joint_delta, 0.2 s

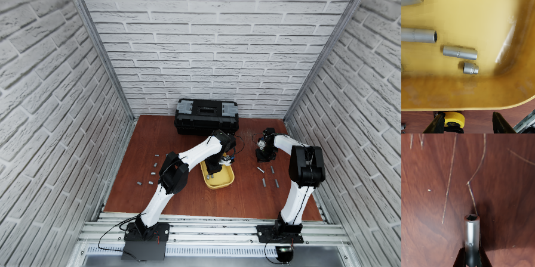R joints -1 116 79 -49 -4 -1, 387 -302 17, 6 7 -100, -1 -100 -7, 11. L joints -48 130 121 -90 -5 28, 279 18 107, -5 19 -98, -97 -24 1, 50. Camera -113 66 891, 63 0 -78, 1 -100 1

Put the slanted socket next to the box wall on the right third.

R495500501509490492494 L500500500500500500501
